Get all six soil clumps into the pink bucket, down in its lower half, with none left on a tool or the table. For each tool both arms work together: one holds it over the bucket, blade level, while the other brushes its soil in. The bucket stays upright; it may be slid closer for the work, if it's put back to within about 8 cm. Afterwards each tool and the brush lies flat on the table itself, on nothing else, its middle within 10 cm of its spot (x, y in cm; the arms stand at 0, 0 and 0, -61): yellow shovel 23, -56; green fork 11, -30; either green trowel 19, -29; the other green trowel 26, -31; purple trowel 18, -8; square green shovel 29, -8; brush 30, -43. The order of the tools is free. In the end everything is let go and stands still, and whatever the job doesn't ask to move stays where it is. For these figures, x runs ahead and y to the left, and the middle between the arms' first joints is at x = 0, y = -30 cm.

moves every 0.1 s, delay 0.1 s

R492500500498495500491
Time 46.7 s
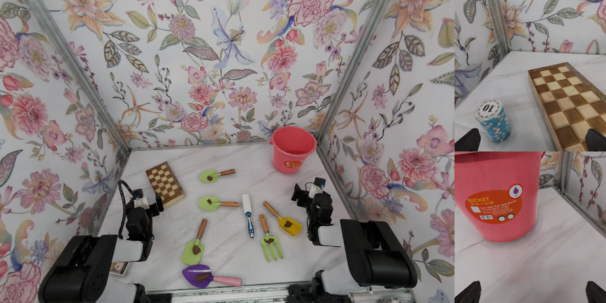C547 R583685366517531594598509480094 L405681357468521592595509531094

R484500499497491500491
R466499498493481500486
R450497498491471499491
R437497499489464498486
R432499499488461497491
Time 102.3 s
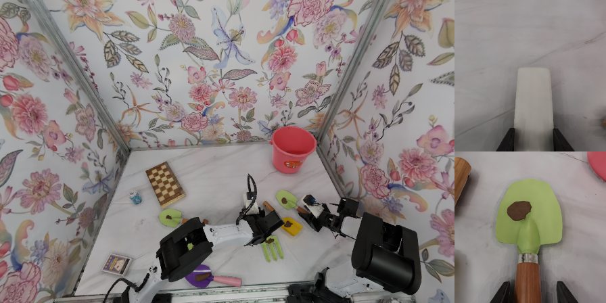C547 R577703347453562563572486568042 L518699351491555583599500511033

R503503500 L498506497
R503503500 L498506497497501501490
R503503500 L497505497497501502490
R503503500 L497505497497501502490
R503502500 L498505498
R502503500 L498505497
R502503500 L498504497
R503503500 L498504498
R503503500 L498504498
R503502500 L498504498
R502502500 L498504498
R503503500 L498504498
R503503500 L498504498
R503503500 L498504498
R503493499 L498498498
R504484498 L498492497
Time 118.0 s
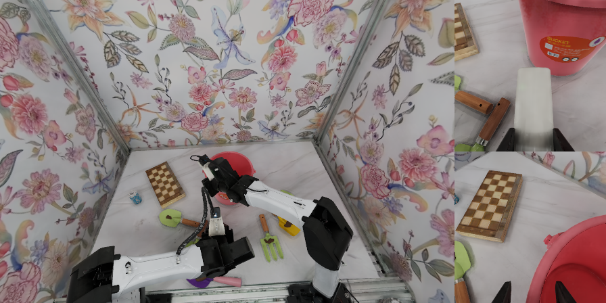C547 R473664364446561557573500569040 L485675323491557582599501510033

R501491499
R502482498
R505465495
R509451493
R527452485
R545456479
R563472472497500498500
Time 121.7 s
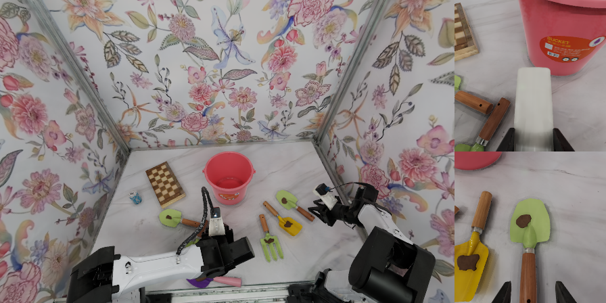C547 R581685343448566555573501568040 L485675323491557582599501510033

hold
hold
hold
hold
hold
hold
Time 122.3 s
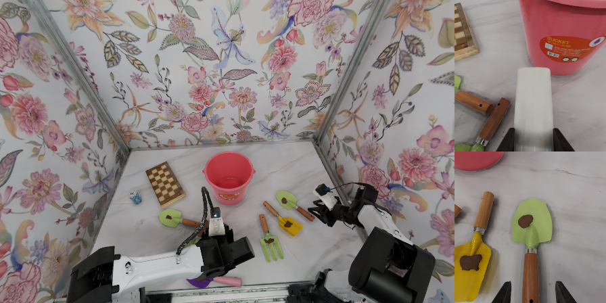C547 R581685342447565554573502568040 L485675323491557582599501510033

hold
R499508502
R497516504
R494527507
R494531511
R495529512
R498525514501501497495
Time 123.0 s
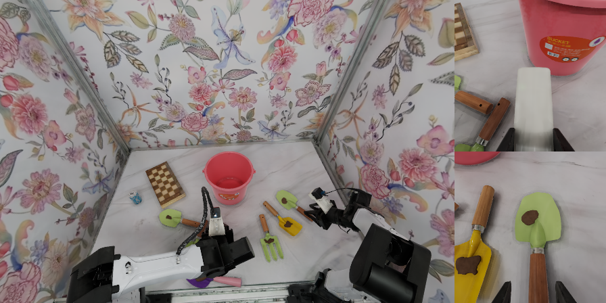C547 R578692342446565554573504568040 L485675323491557582599501510033

R501520514502502496495
R501519513502502496500
R502518511501501497500
R503516510500501497500
R503513508
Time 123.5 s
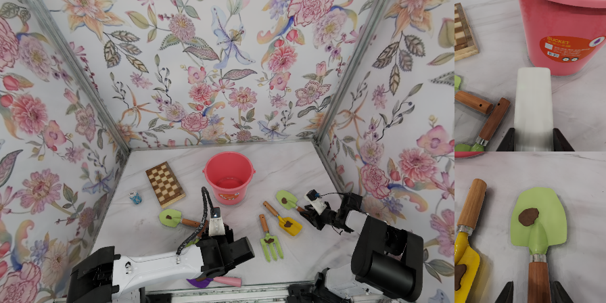C547 R576698345447564555574503568035 L485675323491557582599501510033

R501513506
R500514505
R500516505
R501515505
R502512504499501497493
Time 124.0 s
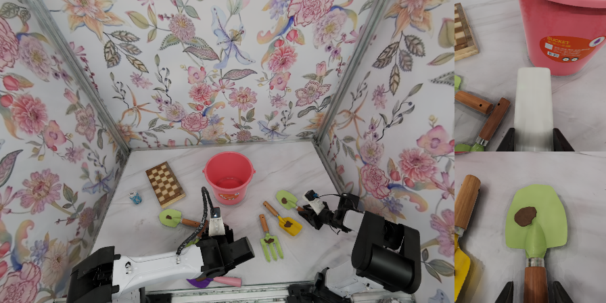C547 R576701346447564556574502567035 L485675323491557582599501510033

R502509504499501497493
R502507503
R501507503
R501507502
R501507502
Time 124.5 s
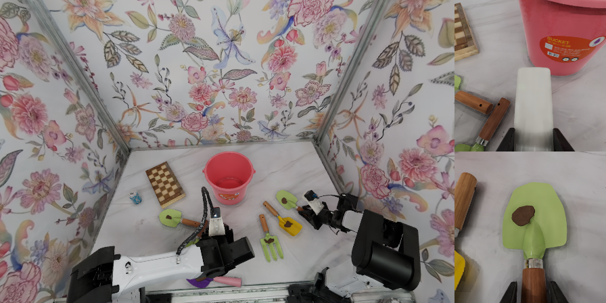C547 R576702347448564556574502567029 L485675323491557582599501510033

R502506501499500499492
R501505500499500499492
R501502500500500499495
hold
hold
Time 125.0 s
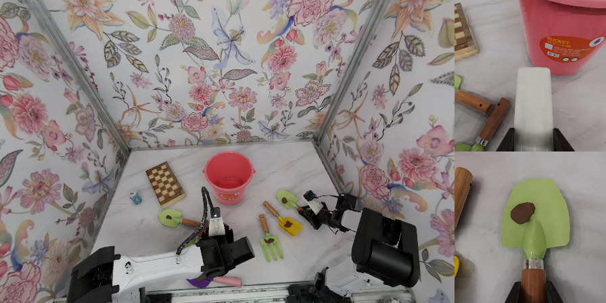C547 R576704347449565556574501567022 L485675323491557582599501510033

hold
R500501500500500500478
R500501500500500500478
R500501500500500500479
hold
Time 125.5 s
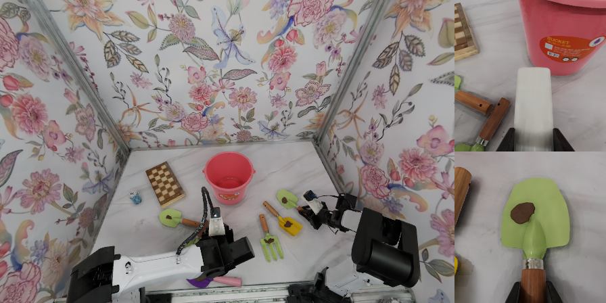C547 R576704347449565556574501567022 L485675323491557582599501510033

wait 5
R500496499 L501495499499502499490
R500491499 L502489499498505497490
R499476499 L504475498495510494490
R498460500 L507461498493515490490
R494439502500499500490 L509453500491518487490
R489424505 L513452502490521487490
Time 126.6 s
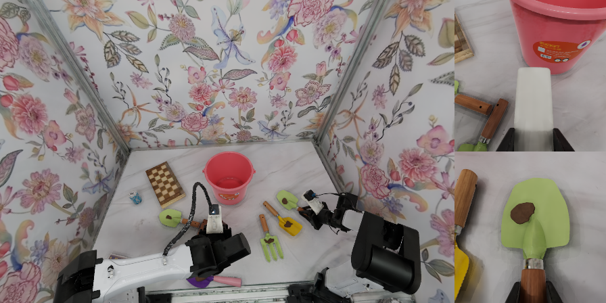C547 R576700346449567554575502567022 L485669322500561580600497502033

R482419503500498501490 L517455505489523488490
R477423497497498503490 L518459505488525489490
R473426495494498504490 L519462507488526490490
R471428493493499504490 L519463507487527490490
R467429493493498504490 L520465510487528490490
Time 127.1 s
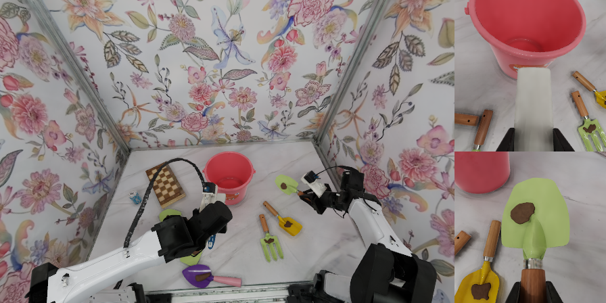C547 R569672349448567553571499570022 L488652327525568569597483482033

R464429493494499503490 L520468512487529490490
R458435496494498503490 L522475515487530492490
R453440497493498503490 L523481515486530493490
R449455501492498502490 L524482517486531492490
R447469505490498502490 L523481519486531491490
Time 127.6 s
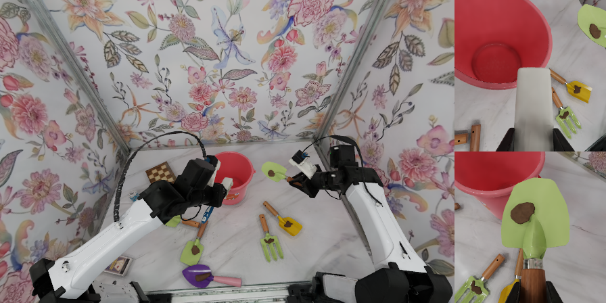C547 R552648350444570545565503576022 L492641338547574548587469462033

R444488508489498501490 L522481520486530492490
R443497512490498501490 L521482520486530492490
R450502513493499501490 L518487515486528493490
R457501515497500501490 L514493510487526494490
R471495514501501502490 L508502497489520495490
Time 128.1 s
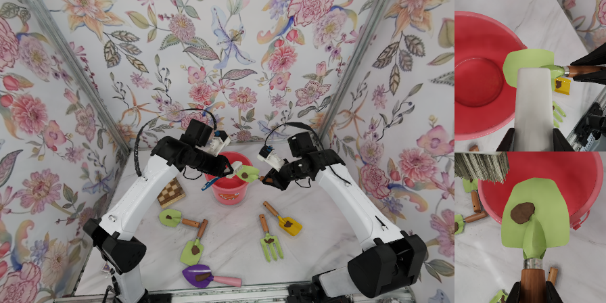C547 R528650352443578526558516580022 L498634355561575523572458445033

R479488514504502503490 L504507488491514496490
R489482513506502504490 L501507483492510497490
R494479511507502504490 L503499489496507495490
R496478510507501504490 L504494494498505494490
R496479508507501503490 L504494496499503494490
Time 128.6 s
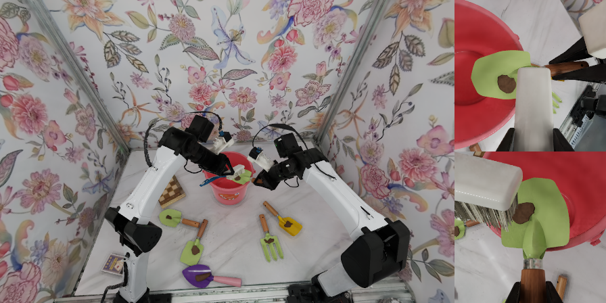C547 R523654353444579523558518579022 L499637354563577509566453441033

R496479508507500503490 L504494497499503495490
R496480507507500503490 L503493498499503495490
R496482506506500503490 L503490499501502494490
R497488503504500502490 L502492500501501496490
R498493500 L502495500
